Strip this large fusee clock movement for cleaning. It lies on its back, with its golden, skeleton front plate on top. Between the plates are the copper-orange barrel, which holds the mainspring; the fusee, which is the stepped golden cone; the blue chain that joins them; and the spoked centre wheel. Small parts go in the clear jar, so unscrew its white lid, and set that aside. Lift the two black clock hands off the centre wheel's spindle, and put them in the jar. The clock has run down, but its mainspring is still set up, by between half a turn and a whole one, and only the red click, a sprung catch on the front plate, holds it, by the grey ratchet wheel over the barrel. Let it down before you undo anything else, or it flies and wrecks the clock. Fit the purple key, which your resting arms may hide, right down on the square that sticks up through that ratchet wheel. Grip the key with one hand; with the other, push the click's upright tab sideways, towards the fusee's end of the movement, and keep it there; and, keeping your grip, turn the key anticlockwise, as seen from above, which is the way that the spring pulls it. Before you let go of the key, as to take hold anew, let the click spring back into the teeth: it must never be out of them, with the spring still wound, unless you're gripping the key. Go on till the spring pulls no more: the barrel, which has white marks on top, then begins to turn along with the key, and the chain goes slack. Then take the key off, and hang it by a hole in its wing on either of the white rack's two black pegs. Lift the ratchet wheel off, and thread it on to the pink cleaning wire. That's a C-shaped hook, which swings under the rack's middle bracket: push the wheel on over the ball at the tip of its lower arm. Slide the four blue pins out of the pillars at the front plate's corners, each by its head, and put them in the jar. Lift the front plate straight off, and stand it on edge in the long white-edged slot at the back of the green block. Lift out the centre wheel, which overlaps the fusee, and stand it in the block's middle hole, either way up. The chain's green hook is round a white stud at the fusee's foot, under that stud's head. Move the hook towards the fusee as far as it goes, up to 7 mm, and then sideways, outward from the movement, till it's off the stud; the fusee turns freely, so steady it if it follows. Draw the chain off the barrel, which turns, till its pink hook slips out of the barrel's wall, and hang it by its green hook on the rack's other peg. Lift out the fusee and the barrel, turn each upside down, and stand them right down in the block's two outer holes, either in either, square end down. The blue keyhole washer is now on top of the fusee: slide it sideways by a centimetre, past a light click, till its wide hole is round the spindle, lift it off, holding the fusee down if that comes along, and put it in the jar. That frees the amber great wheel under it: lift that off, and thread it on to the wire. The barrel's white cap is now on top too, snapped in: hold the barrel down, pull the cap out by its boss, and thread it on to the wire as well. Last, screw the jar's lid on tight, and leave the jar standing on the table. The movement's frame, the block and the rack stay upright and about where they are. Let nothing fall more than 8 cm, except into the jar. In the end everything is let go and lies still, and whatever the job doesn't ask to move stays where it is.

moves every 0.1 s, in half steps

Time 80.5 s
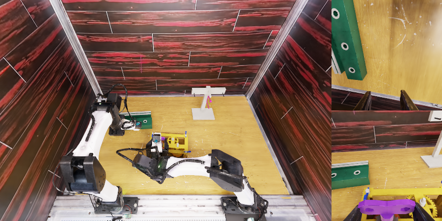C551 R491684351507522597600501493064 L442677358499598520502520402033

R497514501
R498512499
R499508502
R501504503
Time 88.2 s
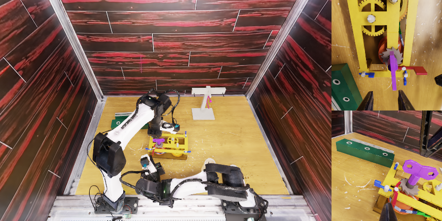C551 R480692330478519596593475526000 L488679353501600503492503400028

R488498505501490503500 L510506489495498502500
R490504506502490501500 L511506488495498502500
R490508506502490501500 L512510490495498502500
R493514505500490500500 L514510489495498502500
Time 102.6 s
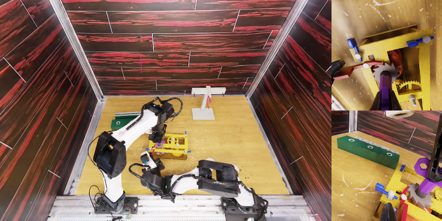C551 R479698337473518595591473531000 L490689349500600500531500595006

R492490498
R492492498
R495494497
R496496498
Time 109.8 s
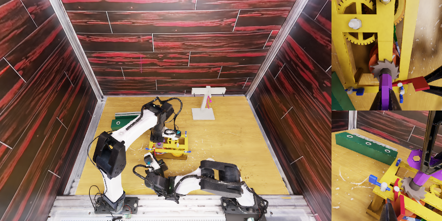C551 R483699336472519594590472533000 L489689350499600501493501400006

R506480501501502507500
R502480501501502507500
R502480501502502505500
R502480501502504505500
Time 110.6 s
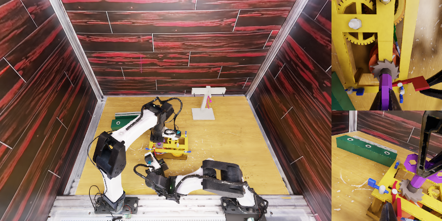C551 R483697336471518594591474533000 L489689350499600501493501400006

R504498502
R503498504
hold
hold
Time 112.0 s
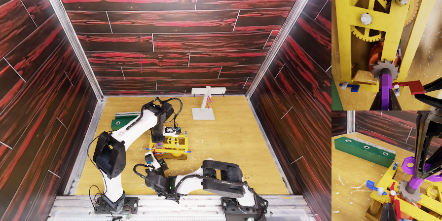C551 R483697336473517595592475531000 L490689350499600500518500402006

L502502501498400499495
L501502503500396500495
L500500504500424500495
L498500504501452503495
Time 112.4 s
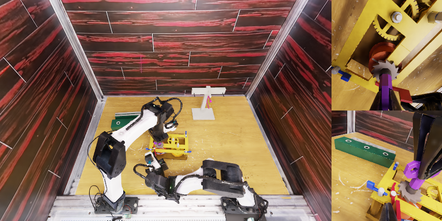C551 R483697336473517595592475531000 L490689349500600499556499417006

L498500504501474503495
L498500504501486503495
L497500505501492503495
L497500505
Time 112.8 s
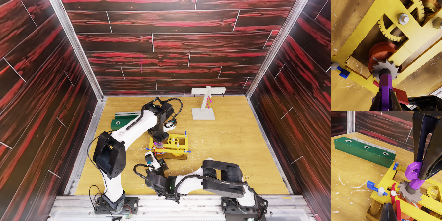C551 R483697336473517595592475531000 L490689349500600499563499422006

L497500505
L497500505
L499500506
L499500506
L499500506
L499500506
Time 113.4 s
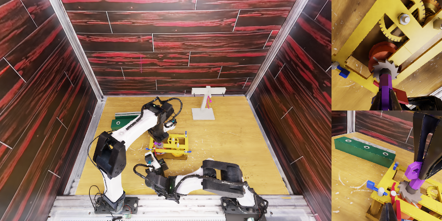C551 R483697336473517595592474531000 L490689349500600499564499423006

L497500505
L498500504
L498500504
L496500503502472501495
L496500503502442501495
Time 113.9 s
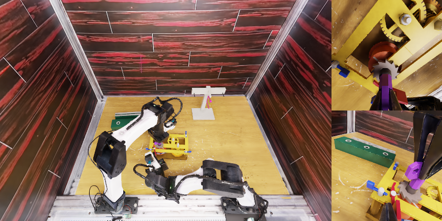C551 R483697336473517595592474531000 L490689349500600498568499427006

L496500503502416501495
L496500503502402501495
L496500503502396501495
L496500503502392501495
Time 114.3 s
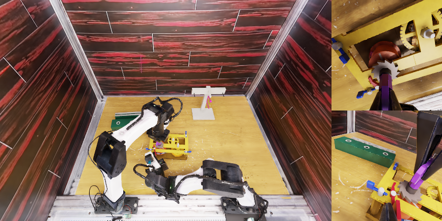C551 R483697336473517595592474531000 L490689349500600498593499462006

L495500504502390501495
L495500504502388501495
L495500504501388503495
L493500505501388503495
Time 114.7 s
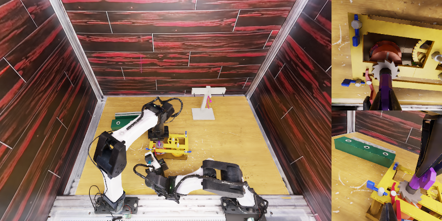C551 R483697336473517595592474531000 L490689348501600498599499513006

L493500505501388503495
L493500505501388503495
L493500505503418504495
L492500507503448504495
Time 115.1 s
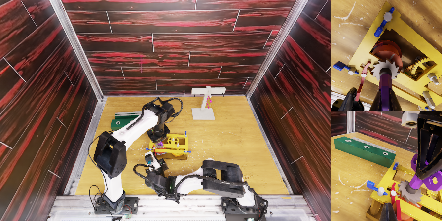C551 R483697336473517595592474531000 L491689348502600498583499556006

L492500507503472504495
L490500506503484504495
L490500506504490505495
L490500506504494505495
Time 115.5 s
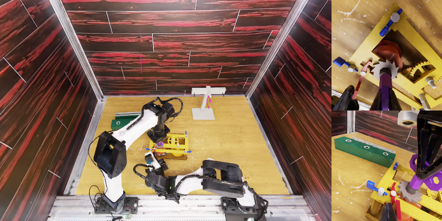C551 R483697336473517595592474531000 L491689348502600498578499562006

L490500506504496505495
L491500504
L491500504
L491500504
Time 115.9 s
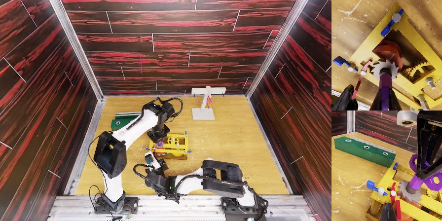C551 R483697336473517595592474531000 L491689348502600498577499563006

L489500503
L489500503
L489500503
L492500503
L492500503
L492500503
L492500503
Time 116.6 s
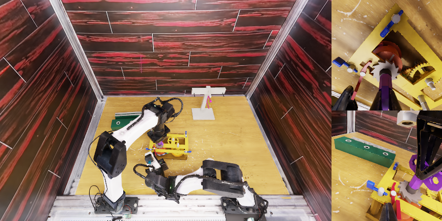C551 R483697336473517595592474531000 L491689348502600499577499563006

L495498502
L495498502
L495498502
L495498502
L496498500
L496498500
L496498500
L497498501
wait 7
R497500501
R494500499
R486500502 L498496499
R476500503 L498494499
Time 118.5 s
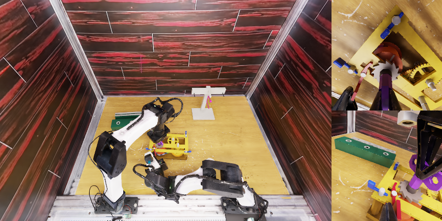C551 R482697336473517595592474531000 L491689349501600499577499563006

R472496497 L498486499
R474490489 L500480500
R487482473 L500466500
R498472461 L500456500
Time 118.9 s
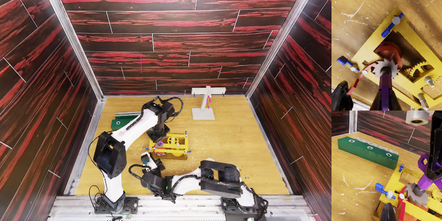C551 R479697334473518594591472532000 L491687349501600500578500563006

R517462453498498504500 L504450502501502498495
R534446455495498504500 L506448501502506496495
R563434474492496507514 L516460499501512494495
R579432491490494506506 L521472498501518489495
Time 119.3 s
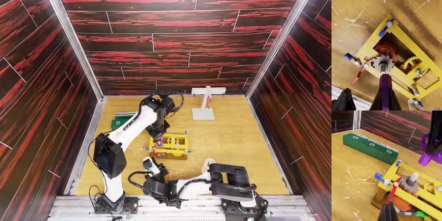C551 R485693328470521593589470535006 L491679350501600503579497561006

R577446499488492505500 L523480498501520489495
R572460503489484503515 L533484501503524486495
R573466511487480503520 L540484505506526483495
R579468516487478503511 L548484507508530480495
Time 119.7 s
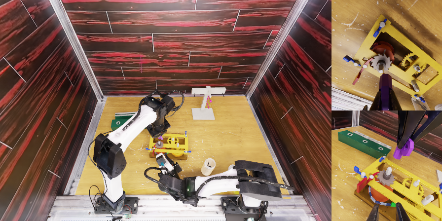C551 R499688329466527590586471541023 L492678351503600505585495552006

R549466509491480504500 L546486508506524479495
R543464508495476506530 L547486509507526477495
R548472511496472503530 L551488510508528475495
R568472517497470501515 L555488510509530473495
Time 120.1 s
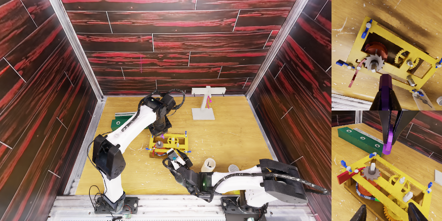C551 R511685332459531586582472549052 L494676352508599509590489542006

R544464511499476506500 L550492508507526477495
R534458513505470507527 L551494506506526479495
R538468517507466504527 L554496505506530479495
R558470527510462503514 L557496507508534475495
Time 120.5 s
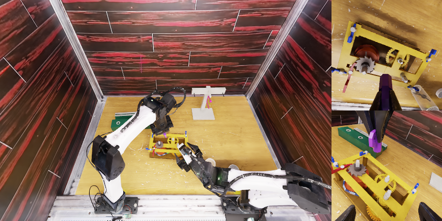C551 R522682337452531582578472556079 L498675354514598512594483531006

R533464515510468507500 L550498503505526478495
R519460516516462508500 L553496507507528477495
R516466522521456504500 L556492509508532475495
R531468532523456503500 L558492510509534473495
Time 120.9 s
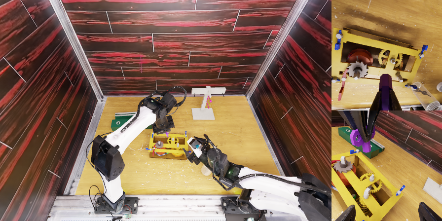C551 R531681344445529578572470562079 L501676355520597514596477519006

R525458540531454505500 L562492511512538472495
R505452539539446507500 L563492512513540471495
R493456530538450506500 L559492512512536472495
R485460528541450503500 L564490515514540469495
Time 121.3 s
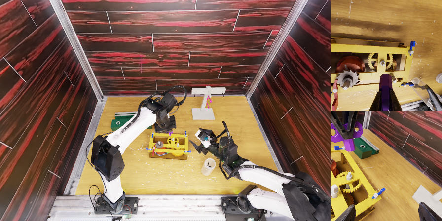C551 R539682355436523573564464568079 L505676357528595515596471502006

R483452534546450503500 L568490517516544468495
R479448532543458504500 L574490518518550464495
R480436526542466506500 L578490520519554463495
R475428505538472508500 L579492520519554463495
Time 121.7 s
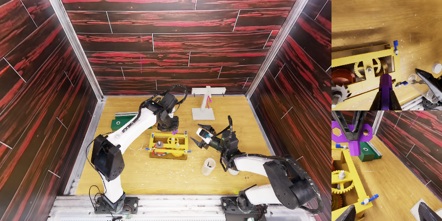C551 R538682361426517565553456573079 L512675358540590515591463480006

R479438496529480508500 L578496522519556463495
R487452495521486506500 L577504526518554464495
R491460495515490506500 L577514526517556466495
R494464499513492505500 L563516521510542471495
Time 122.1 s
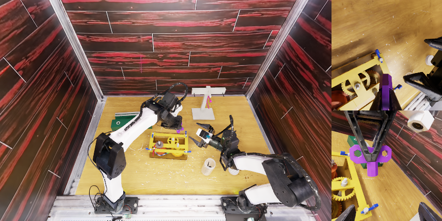C551 R537679361422513561550453573079 L519675361553584512579457457006

R496466500513494505500 L561512518510540471495
R496470500512496504500 L557504516510538471495
R496480498507498504500 L556502518510536471495
R498488499 L548504516508530475495
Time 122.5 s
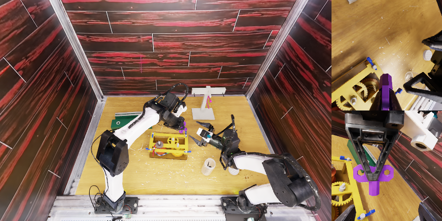C551 R536676361421509560549451572079 L523678362558581508570455444006

R500492500 L547500517508526475495
R500494500 L547494517508526475495
L549494518507526472495
L545496518507524474495
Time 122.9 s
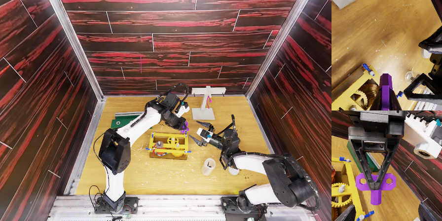C551 R536675361420508560549450571079 L525679363562579505563454437006

L543494517506524476495
L541492516506522476495
L537490515505518478495
L533492510502514479495
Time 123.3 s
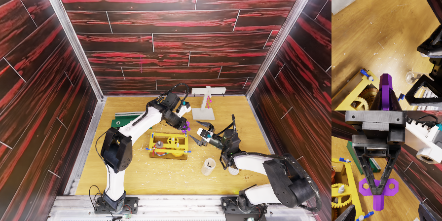C551 R536675361420507560549450571079 L527679364564577503558454432006

L530490511501512480495
L530492511500510482495
L529492510498508481495
L528492512498508481495
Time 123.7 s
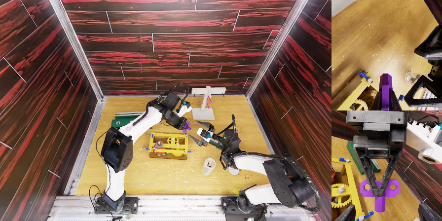C551 R536675361420507560549450571079 L528679364566575503556454431006

L525492508499508484495
L520490506499506488495
L514488498500504491495
L508490497501504494495
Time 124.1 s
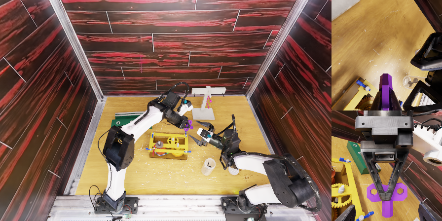C551 R536675361420507560549450571079 L531678366570572501552451430006

L503496495
L500500496
L497502496
L497502496
L496502498
L496502498
L496504498
L497504496
L496502498
L496502498
R497500501 L496502498
R492500503501498498500 L496504498
